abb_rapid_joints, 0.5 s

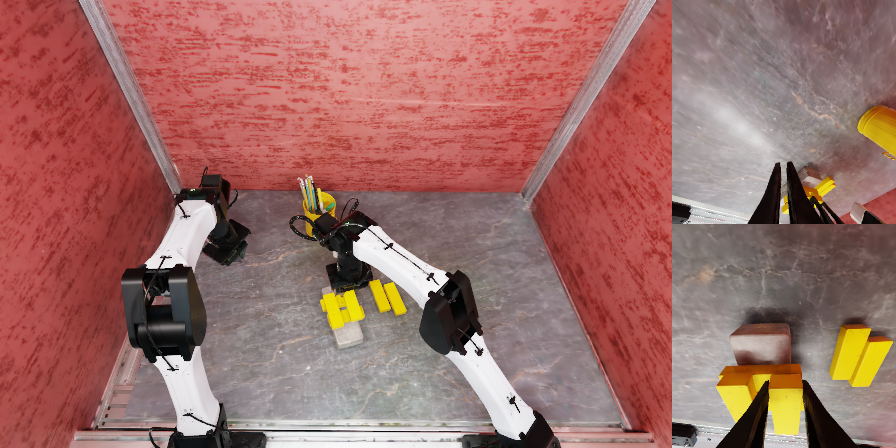R joints 44 146 141 -86 -1 28, 346 30 71, -2 -1 -100, 28 -96 1, 29. L joints 3 112 98 -68 7 -53, 404 306 129, 13 -11 -99, 82 -55 17, 4. Camera -103 68 888, 63 -1 -78, 1 -100 1
T_ROB_R: MoveAbsJ [43.6,145.8,140.7,-86.0,-0.7,27.6], vmax, fine, tool0;
T_ROB_R: g_MoveTo 29.0;
T_ROB_L: MoveAbsJ [3.2,112.3,97.9,-67.8,7.0,-53.5], vmax, fine, tool0;
T_ROB_L: g_MoveTo 4.4;

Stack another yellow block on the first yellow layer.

T_ROB_R: MoveAbsJ [43.9,146.3,141.4,-85.7,-0.8,28.3], vmax, fine, tool0;
T_ROB_R: g_MoveTo 21.9;
T_ROB_L: g_MoveTo 3.5;
